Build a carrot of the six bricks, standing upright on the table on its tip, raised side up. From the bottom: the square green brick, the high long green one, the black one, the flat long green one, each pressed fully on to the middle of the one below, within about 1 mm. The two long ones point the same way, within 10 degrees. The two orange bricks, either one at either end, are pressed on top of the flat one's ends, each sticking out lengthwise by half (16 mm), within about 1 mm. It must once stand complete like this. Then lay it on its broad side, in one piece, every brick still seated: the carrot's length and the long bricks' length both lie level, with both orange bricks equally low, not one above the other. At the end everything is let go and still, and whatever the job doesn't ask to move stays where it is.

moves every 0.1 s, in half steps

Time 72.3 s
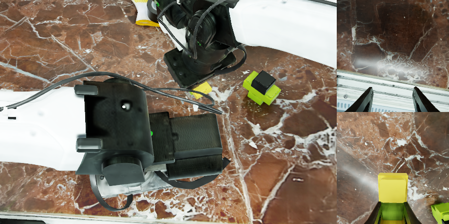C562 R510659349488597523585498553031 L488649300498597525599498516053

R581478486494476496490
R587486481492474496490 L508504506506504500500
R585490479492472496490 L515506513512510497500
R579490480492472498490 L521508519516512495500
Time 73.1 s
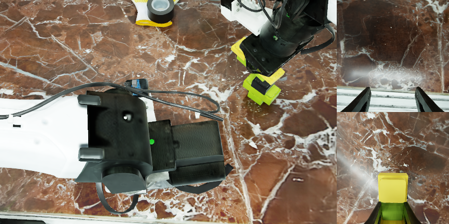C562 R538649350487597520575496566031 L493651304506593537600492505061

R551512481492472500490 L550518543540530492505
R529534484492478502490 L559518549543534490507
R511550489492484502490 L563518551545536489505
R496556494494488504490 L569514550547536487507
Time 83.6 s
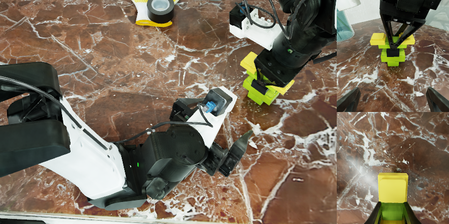C562 R543660350484598515567499574031 L525661330564533570574500433090

hold
hold
hold
R500502500
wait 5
R500504500
R500506500
R500504500
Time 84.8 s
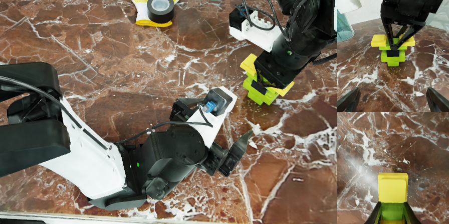C562 R543661349484598515567500574031 L525661330564533570574500433090

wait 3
R500502500
hold
R502506498
R502510496
R502514494
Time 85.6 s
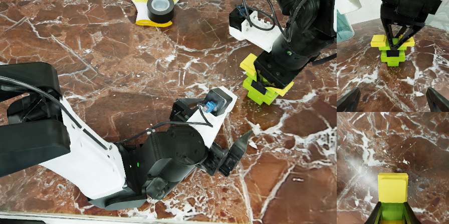C562 R543661350484598515567499574031 L525661330564533570574500433090

R503518490
R503516490
R504510492
R503510490
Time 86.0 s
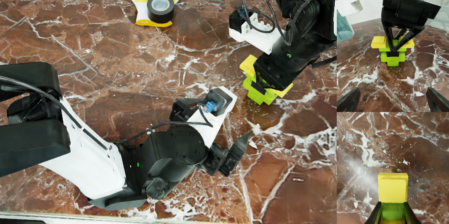C562 R543662350484597516567499574031 L525661330564533570574500433090

R503510490
R503510490
R504510492
R504510492
R503510490
R503510490
R503510490
R504510492
R504510492
R504510492
R500502498498500500490
R498494504500500500490
R498494504
R498492504
R498492504500500500536
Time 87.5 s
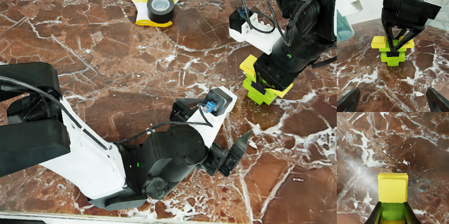C562 R543662350484597516567499574036 L525661330564533570574500433090

R498492504500500500536
R498492504500500500524
R498490506
R498488506
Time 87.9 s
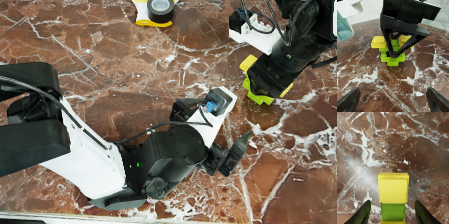C562 R543662349484597516567499574066 L525661330564533570574500433090

R498490506
R500464504
R500440502
R510418497502504500500
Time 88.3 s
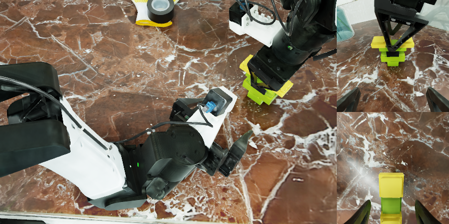C562 R543657351484597516567499574066 L525661330564533570574500433090

R524410491502508500500
R531416482500508500500
R557444477498516500500
R575472472498522500500
